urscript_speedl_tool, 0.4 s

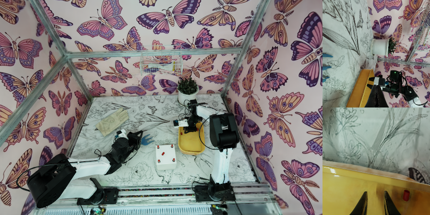R 150 833 504, -29 96 -3, -7 0 100, 25. L -131 722 428, 44 22 87, 10 -97 20, 0. Camera 874, -1 76 65, 100 2 0

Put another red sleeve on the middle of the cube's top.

speedl(in_tool([0.000, -0.002, 0.000, 0.00, 0.00, 0.00]), a=5) # right
rq_move(186) # right
speedl(in_tool([0.000, 0.000, 0.000, 0.00, 0.00, 0.00]), a=5) # left
rq_move(255) # left
